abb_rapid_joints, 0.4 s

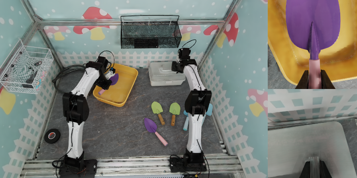R joints 0 140 137 -49 3 3, 622 -323 149, 61 -8 -78, -10 -99 1, 17. L joints -15 129 123 -73 3 21, 462 180 125, 15 -10 -98, -57 -82 -1, 20. Camera -118 27 940, 57 -4 -82, -2 -100 3
T_ROB_R: MoveAbsJ [-0.1,140.5,137.4,-48.6,3.3,3.1], vmax, fine, tool0;
T_ROB_R: g_MoveTo 17.3;
T_ROB_L: MoveAbsJ [-14.6,128.7,122.8,-73.4,3.4,20.8], vmax, fine, tool0;
T_ROB_L: g_MoveTo 20.2;

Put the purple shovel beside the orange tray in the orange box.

T_ROB_R: MoveAbsJ [0.0,139.7,137.7,-45.9,4.0,3.1], vmax, fine, tool0;
T_ROB_R: g_MoveTo 0.0;
T_ROB_L: MoveAbsJ [-14.5,134.1,115.6,-59.4,4.6,22.6], vmax, fine, tool0;
T_ROB_L: g_MoveTo 0.0;
